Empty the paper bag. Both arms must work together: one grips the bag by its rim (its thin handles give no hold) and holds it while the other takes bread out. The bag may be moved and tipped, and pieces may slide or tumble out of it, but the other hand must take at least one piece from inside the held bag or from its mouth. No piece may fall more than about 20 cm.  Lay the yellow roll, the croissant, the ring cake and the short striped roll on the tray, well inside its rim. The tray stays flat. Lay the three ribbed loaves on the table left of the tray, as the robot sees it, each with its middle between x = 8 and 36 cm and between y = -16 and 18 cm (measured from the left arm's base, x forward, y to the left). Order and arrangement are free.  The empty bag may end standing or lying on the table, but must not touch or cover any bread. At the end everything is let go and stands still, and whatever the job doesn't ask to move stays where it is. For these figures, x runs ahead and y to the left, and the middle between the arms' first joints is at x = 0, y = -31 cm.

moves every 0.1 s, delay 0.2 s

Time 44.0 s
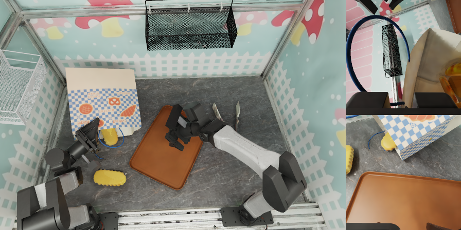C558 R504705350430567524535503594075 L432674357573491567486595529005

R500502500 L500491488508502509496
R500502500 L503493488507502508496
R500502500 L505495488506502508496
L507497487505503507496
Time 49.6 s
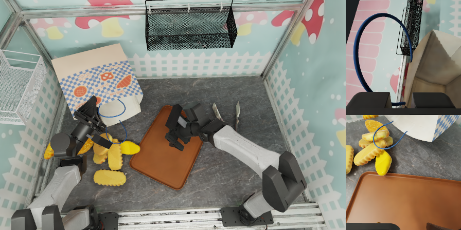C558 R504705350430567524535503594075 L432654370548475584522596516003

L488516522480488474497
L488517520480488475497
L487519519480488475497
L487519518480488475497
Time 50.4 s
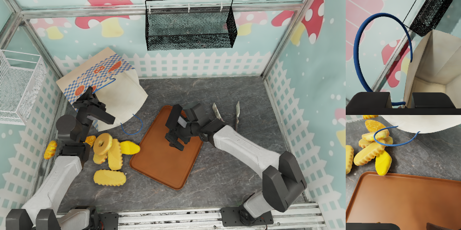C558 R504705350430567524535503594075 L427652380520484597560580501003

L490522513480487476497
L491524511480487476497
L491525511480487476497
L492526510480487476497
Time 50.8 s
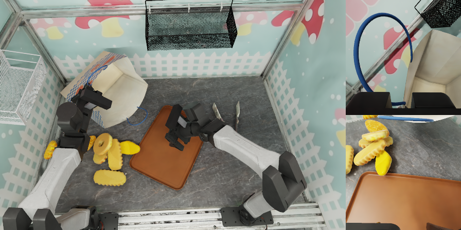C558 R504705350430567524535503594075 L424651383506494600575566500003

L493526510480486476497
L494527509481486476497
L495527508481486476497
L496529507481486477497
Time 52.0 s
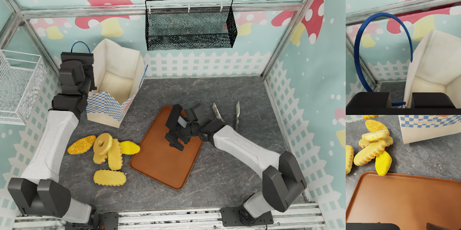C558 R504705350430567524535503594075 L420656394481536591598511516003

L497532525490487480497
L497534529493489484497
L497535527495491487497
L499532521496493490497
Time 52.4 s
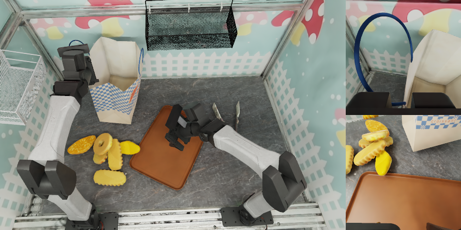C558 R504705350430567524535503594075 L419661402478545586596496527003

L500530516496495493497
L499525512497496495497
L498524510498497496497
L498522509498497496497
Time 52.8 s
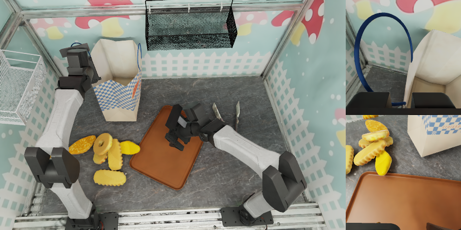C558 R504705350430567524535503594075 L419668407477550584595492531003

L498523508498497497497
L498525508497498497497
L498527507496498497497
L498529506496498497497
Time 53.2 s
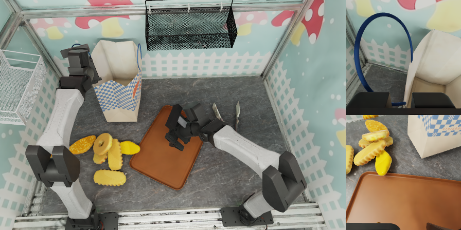C558 R504705350430567524535503594075 L419669407477550583595492531003

L499530505496498497497
L499528504496498497497
L499527505496498497497
L499525505497498497497
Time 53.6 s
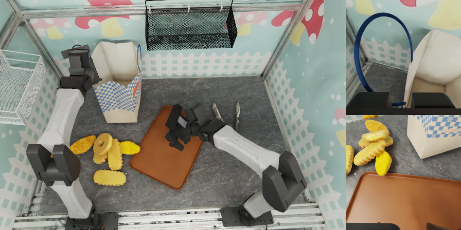C558 R504705350430567524535503594075 L418671407477552582595492532003

L499525505497498497497
L499524505497498497497
L500524505497498497497
L500522505497498497497
L500514503
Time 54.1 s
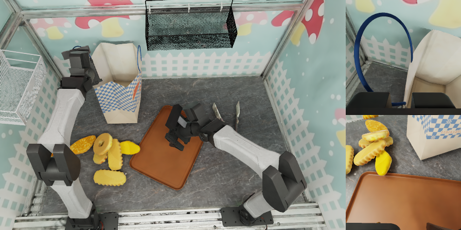C558 R504705350430567524535503594075 L418674407477553581594492533003

L500503502
hold
hold
L502501500
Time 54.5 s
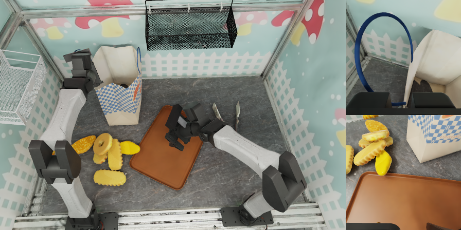C558 R504705350430567524535503594075 L418677408476555580593490534003

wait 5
R513501498498508499500 L501501500500501500540
R527502497496516497500 L501501500500501500540
R540500494495521497500 L502496486497500501535
R551498490495524497500 L503490472494499501513
R551496488495523498500 L506484460492499500500
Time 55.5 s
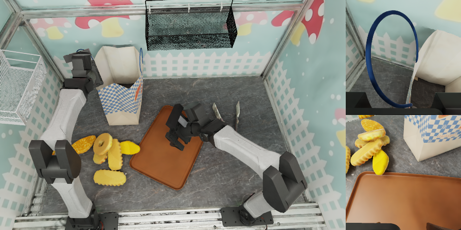C558 R508705350433569529543504590075 L418678408476555580593490535047

R546497488496521498500 L509478448491500499500
R541500487496518498500 L512471444492500499500
R540503486495518498500 L513465444493500496512
R542504485494518498500 L512464445493499493512
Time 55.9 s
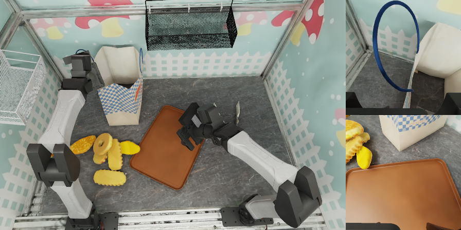C558 R521702349441570541561504579075 L420676400477560576593490535044

R542504485494519498500 L512465446492499490507
R546503484494520497500 L513461451495499487500
R548503483494522497500 L514458453497499484500
R538504485495517498500 L510464462499499487500
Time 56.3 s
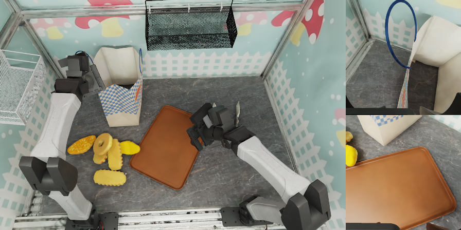C558 R532701347450572548574506567075 L424670388481567571591485538056

R538504485495517498500 L510476465498498487500
R541503485495518498500 L509488465497498486500
R546502484495521498500 L510504462494498485500
R547501484496521498500 L512517459491498485500
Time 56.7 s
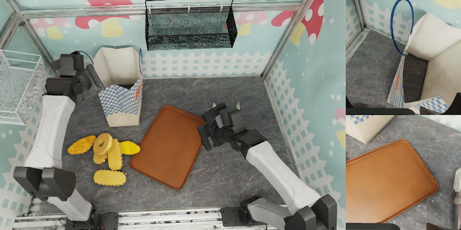C558 R544699346461574555585505553075 L428665382489570570588473540056

R536504484496517499500 L511516465492499487500
R533506484495515499500 L512518469492500488500
R532507484495515499500 L511518470493500487500
R534505484495516499500 L511519470493500487500
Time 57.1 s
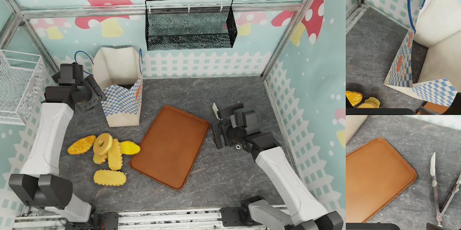C558 R556696345473575561593505536075 L432674373498578562582466545056

R534503485496516499500 L510517470494501487500
R534502485496516499500 L509515472495502487500
R534501486496516499500 L507514472495503487500
R534498487497517499500 L501511472495502487500
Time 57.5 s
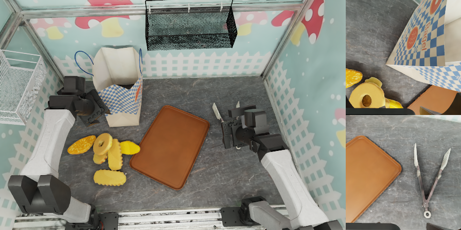C558 R566697343484577561598504520075 L435687362508586550577463551056

R532495489499516499500 L496508474495501488500
R528492491500515499500 L494504476497501490500
R521490494502511499500 L495499481499502493500
R516489496503509500500 L494496485500502496500
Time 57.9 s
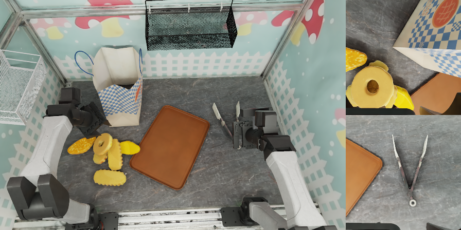C558 R576698341495580559600503504075 L433695354518589541570459558056

R514490497503507500500 L492494489501501498500
R512490498503507500500 L490494490501500499500
R510491498503506500500 L490495489501499499500
R509491498503505500500 L491494490501500500500
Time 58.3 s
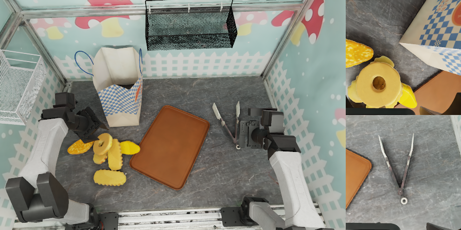C558 R581696340500580560600503496075 L431697352521590539567458561056

R509492498503505500500 L492493491501500500500
R508492498503505500500 L493492491
R506492499503503500500 L495492491501501501500
R505492499503503500500 L496493491
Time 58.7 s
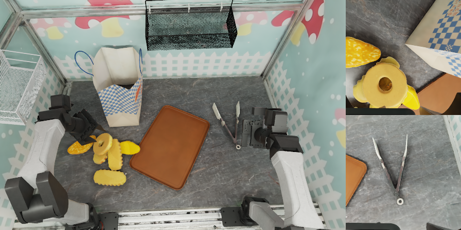C558 R583696340503580560600502492075 L428698351521590538564458564056

R505492499503503500500 L496492492501501501500
R504493499502502500500 L496492492
R503494498 L497492492
R502494498 L499492491
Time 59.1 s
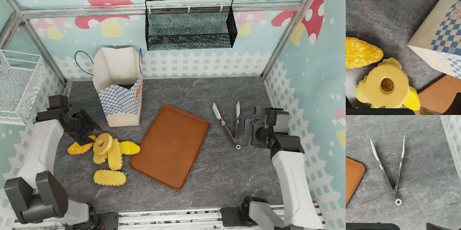C558 R584695341504579561600502491075 L427698351521590539563458565056

R501495498 L500492491
R502495498 L500493492
R501496499 L500495493
R501496499 L500498496
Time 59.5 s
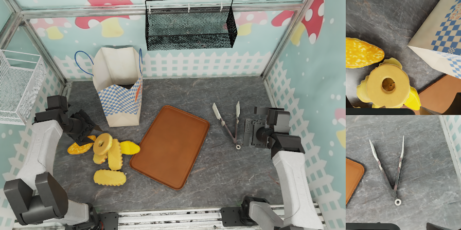C558 R584695341504579561600502490075 L426697350520590539564457564056

R500497499 L500500498
R500498499
hold
hold
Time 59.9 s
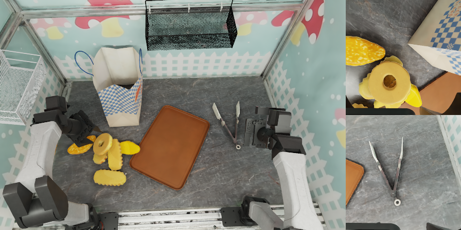C558 R585694340504579562599502490075 L427696349521590539565458563056

hold
L501507515505499501500
L501514528509497501500
L501515533511497502500
L504521533509497501500
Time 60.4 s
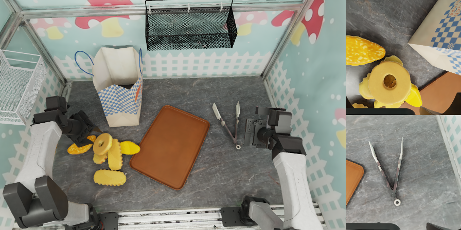C558 R585694340504579562599502490075 L426698349520590540565457563056

L507526531507498501500
L507527525504498501500
L506526519501498501500
L504522517501498501500
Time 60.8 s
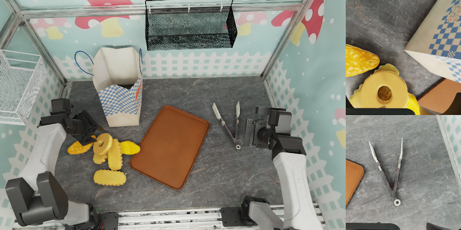C558 R585694340504579562599502490075 L428705354521588544564454561056

L503521515500499501500
L503521512
L503517511
L503514509500499502500
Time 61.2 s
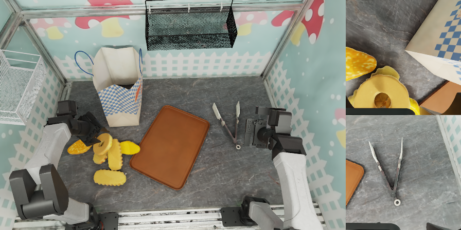C558 R585694340504579562599502490075 L430709356522588542564455562056

L503513509499499502500
L502515507
L502516506498498501500
L502517505497498501500
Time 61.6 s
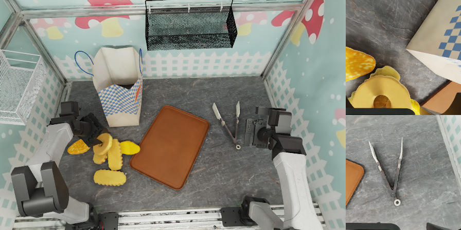C558 R585694340504579562599502490075 L431712355522588541565455561056

L501514506
L501512507
L501509507
L501508507
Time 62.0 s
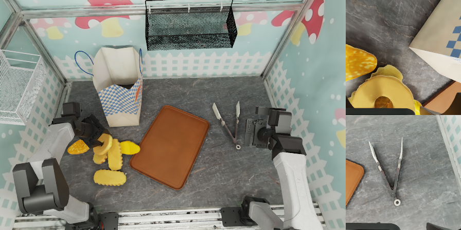C558 R585694340504579562599502490075 L431714355523589539564456563056

L501508507
L501508507500499502495
L500508507501499502495
L498505505501499502495
L497502504501499502495
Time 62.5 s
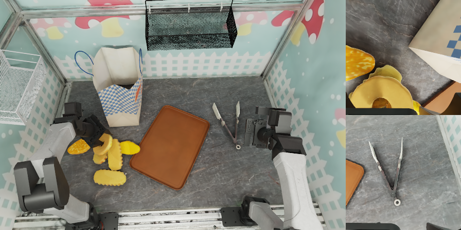C558 R585694340504579562599502490075 L432715356523589538564456563047

L498500503501499502495
L499500501500500501495
L500500501500500500495
L500500500500500500495
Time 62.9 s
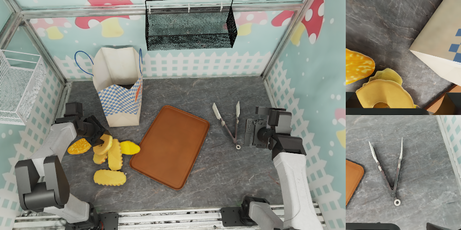C558 R585694340504579562599502490075 L431716357521590539565457563041

L500499500500500500495
L500499500500500500495
L500499500500500500495
L500499500500500500495
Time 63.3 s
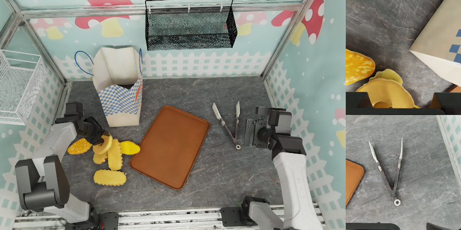C558 R585694340504579562599502490075 L431716357521590539565457563030

L500499500500500500495
L500499500500500500495
L500499500500500500495
L500499500500500500495
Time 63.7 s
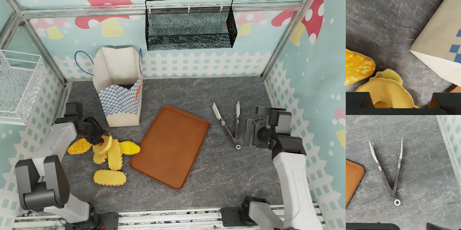C558 R585694340504579562599502490075 L431716357521590539565457563027

L500499500500500500507
hold
hold
hold
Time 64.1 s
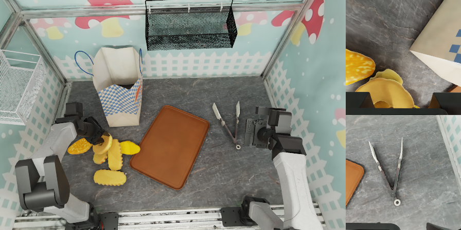C558 R585694340504579562599502490075 L431716357521590539565457563027

L496486497497495502500
L492474494494489505500
L508463489497488508500
L526458484502490511500
L539465478503493511500
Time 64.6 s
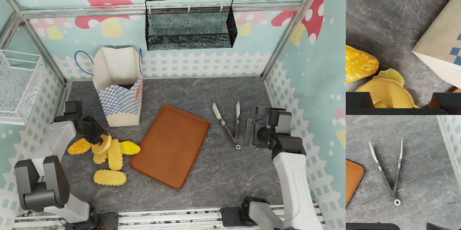C558 R585694340504579562599502490075 L430712357515592537562462569027

L539475478503494510500
L531487481501492510500
L529494483500492509500
L530496485500493509500
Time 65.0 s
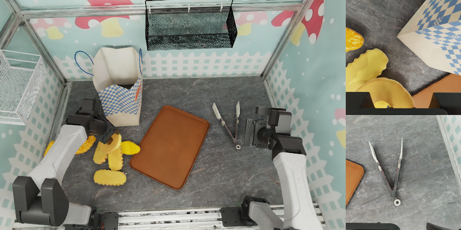C558 R585694340504579562599502490075 L447704352505591541566466567027

L531495487501494508500
L518494492502494506500
L520497495501495506500
L523502495500496507500
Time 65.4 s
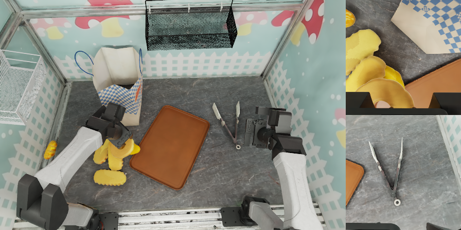C558 R585694340504579562599503490075 L460704347499591542569470567027

L532505493499498508500
L524503494499498505500
L522504495499497506500
L523505496499497507500
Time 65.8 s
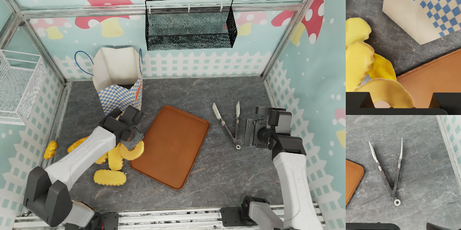C558 R585694340504579562599503490075 L471706345494591542571475566027

L531507495499498508500
L536510492498499508500
L533511492498498508500
L530511494499497508500
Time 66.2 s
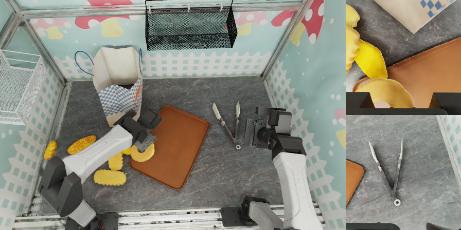C558 R585694340504579562599503490075 L481709344488591541573480565027

L530512495499498508500
L531513495499498508500
L532514496500498508500
L519509497500498506500
